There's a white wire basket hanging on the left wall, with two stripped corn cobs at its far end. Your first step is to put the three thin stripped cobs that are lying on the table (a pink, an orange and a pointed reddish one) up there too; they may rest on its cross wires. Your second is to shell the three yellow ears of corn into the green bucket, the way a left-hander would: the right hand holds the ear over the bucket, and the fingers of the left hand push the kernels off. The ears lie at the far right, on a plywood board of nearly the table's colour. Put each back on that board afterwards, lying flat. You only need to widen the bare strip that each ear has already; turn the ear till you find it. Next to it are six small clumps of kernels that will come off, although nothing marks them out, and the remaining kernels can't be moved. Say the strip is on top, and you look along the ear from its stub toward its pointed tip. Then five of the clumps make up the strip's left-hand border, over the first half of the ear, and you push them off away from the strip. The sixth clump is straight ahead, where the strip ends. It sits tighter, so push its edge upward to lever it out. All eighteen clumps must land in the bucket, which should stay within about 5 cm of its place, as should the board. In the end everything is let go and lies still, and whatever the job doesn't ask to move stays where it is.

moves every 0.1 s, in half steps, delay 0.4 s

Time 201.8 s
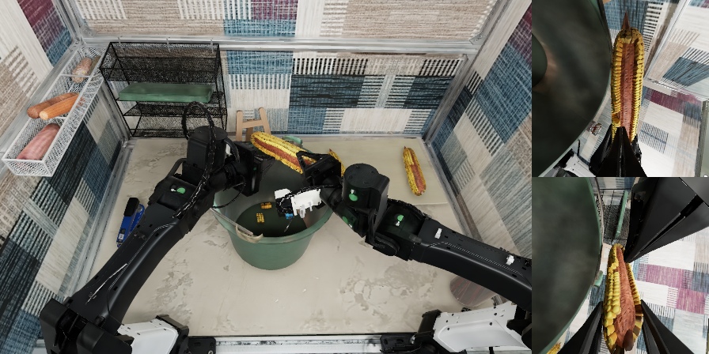C552 R520635368449516584481402508047 L505637371570536562508410542000

L509492514512502493500
L512494515511502494500
L514486516509502497500
L517484517509502497500
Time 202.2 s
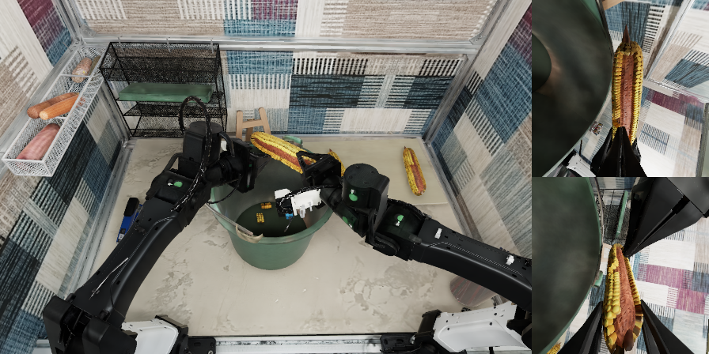C552 R520635368449516584481402508047 L503637373570537561510410543000

L513490517506500498500
L510492515
L507488512506500498500
L505488513506500498500
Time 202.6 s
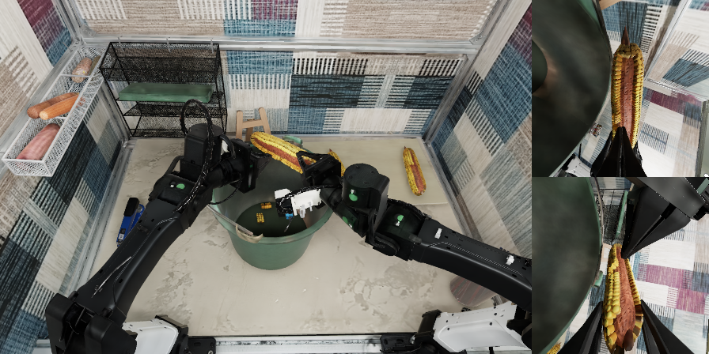C552 R520635368449516584481402508047 L503638374571535562509409541000

L505486513506498498500
L504488511
L503488508
L501486504
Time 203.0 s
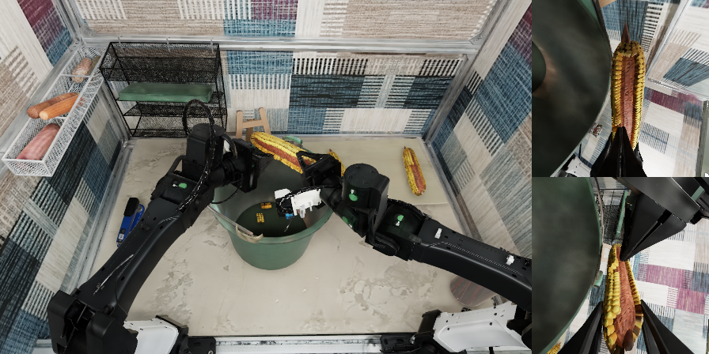C552 R520635368449516584481402508047 L504638374571534561509409541000

L499488503
L501492502
hold
hold
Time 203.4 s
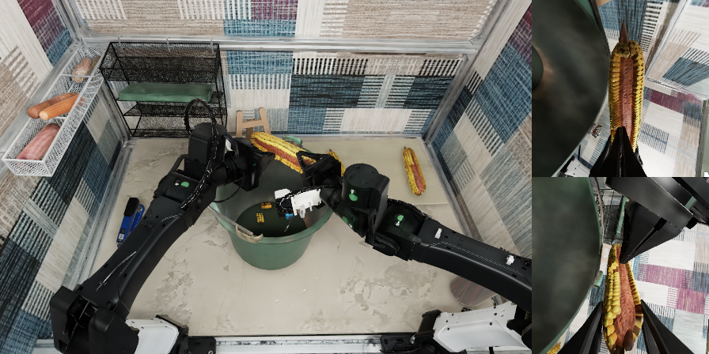C552 R520635368449516584481402508047 L505638375571534562508409540000

hold
hold
L504504505
L510508511500502500500
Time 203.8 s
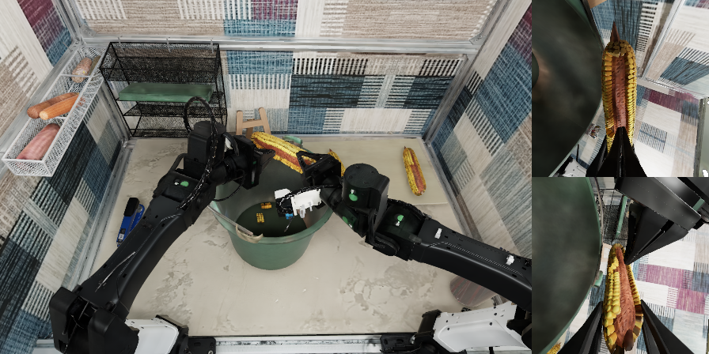C552 R520635368449516584481402508047 L505637376571532562508408539000

L514510514
L516510515
L516504513504502499514
L515502512504500499506
R499498496 L512502508504500499505
R496498495 L507502506
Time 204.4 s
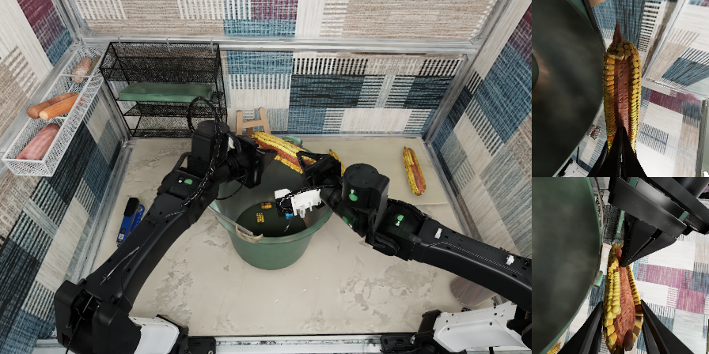C552 R520636368449516584481402508047 L507638377571533562508408539000

R493498494 L504504505502500499509
R493498492 L505504502500500500507
R493498492 L503506503
R493500492 L503506503
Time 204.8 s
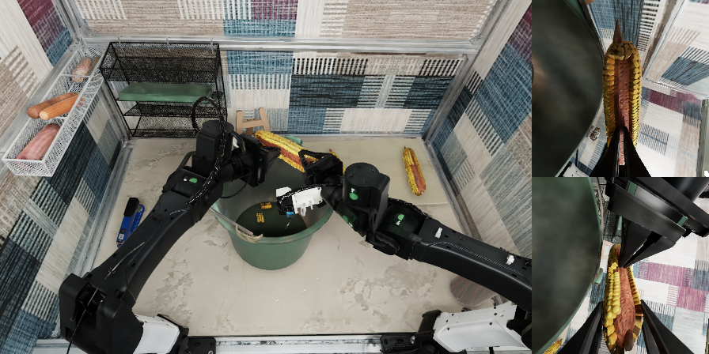C552 R522636369451517585481402508047 L508639379572532562508408538006

R493500492 L503506503
R493500492 L503506503
R493500492 L503506501496502501512
R491500493 L501506502493502505512
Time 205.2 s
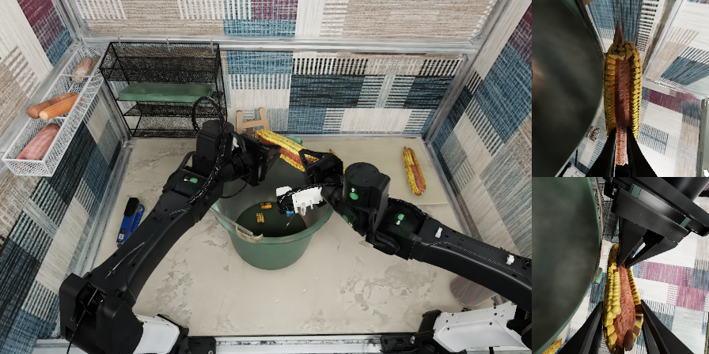C552 R522635370451516586482402508047 L508638379572531562508408538012

R491500493 L500504500485504512513
R488498492499494503490 L497500499479506518510
R488498490499492503490 L494500496475506524509
R485502488498490501490 L492500495476508526500
R482506485497488499490 L488506492474508529500
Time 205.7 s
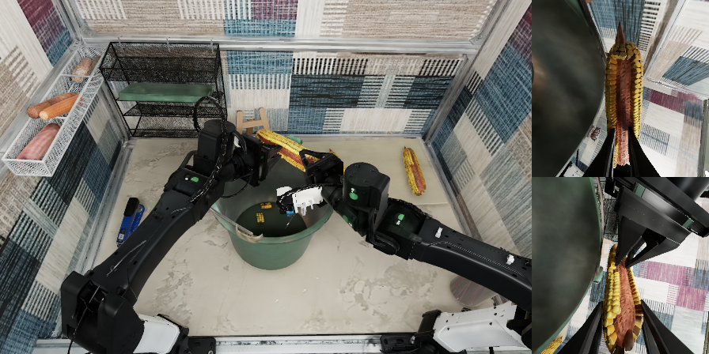C552 R522636370452517586481402508047 L509639379572533561509408539017

R482510485497486497490 L488510490474510529500
R479510484497486497490 L487508488477508525500
R479510484497486497490 L484508485482508521500
R479510484497486497490 L476504477493504511505
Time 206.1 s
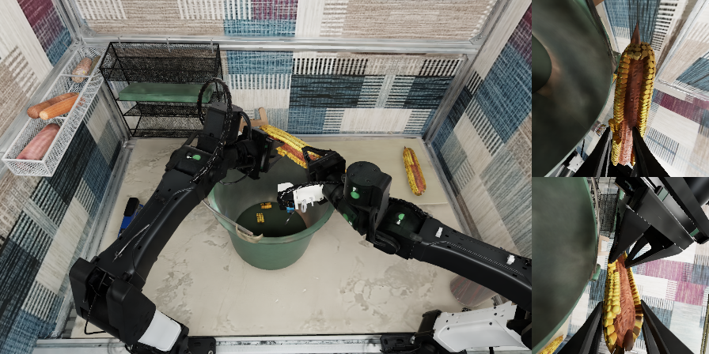C552 R523634371454515588483402508047 L510638379569548553520416550027

R481510484497486497490 L467500469504500499505
R484510487497488497490 L469488462516496486496
R488506490499492498490 L469472458529494474495
L490460461535494468481
